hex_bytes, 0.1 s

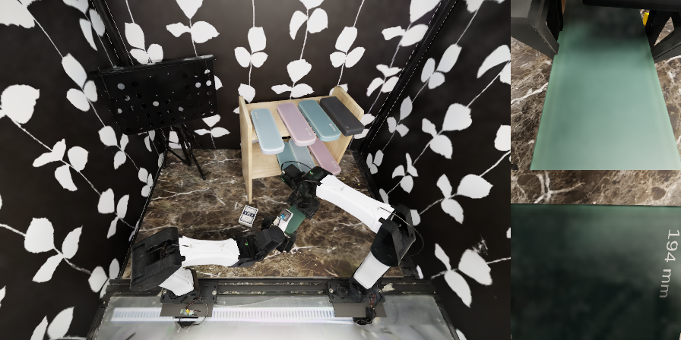R 193 737 406, 9 98 16, 75 4 -66, 68. L 124 750 335, 58 48 66, 76 -4 -65, 88. Camera 887, 1 77 64, 100 -1 0

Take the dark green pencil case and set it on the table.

8078078037FD7FD808B417E67F37E18097F380410B
